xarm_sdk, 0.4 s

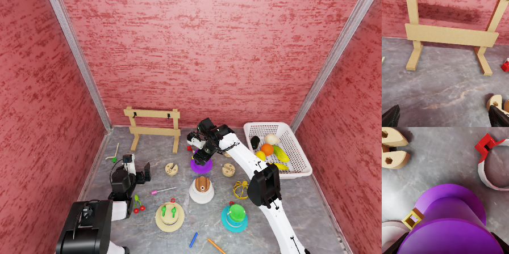R 456 12 103, 20 27 -94, 83 -56 1, 77. L 392 311 118, 95 -7 -29, -4 -99 11, 91. Camera -97 72 888, 69 0 -72, 1 -100 2
right.set_servo_cartesian([456.1, 11.5, 102.7, 179.3, -19.3, 56.0])
right.set_gripper_position(718)
left.set_servo_cartesian([391.6, 310.8, 118.2, 159.7, -72.1, 17.0])
left.set_gripper_position(850)

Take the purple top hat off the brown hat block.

right.set_servo_cartesian([467.3, 15.4, 80.0, 180.1, -19.1, 59.2])
right.set_gripper_position(601)
left.set_servo_cartesian([391.6, 310.7, 118.3, 159.7, -72.1, 17.0])
